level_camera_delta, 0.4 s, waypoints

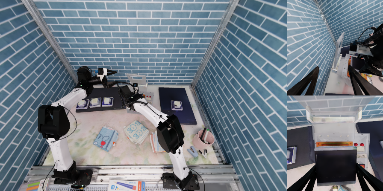R -51 637 498, 11 70 70, 99 -3 -13, 87. L -182 486 563, 97 1 26, 24 38 -89, 72. Camera 800, 1 77 64, 100 -1 0

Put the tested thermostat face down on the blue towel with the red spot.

R492454471504487538460 L480511476458494483501
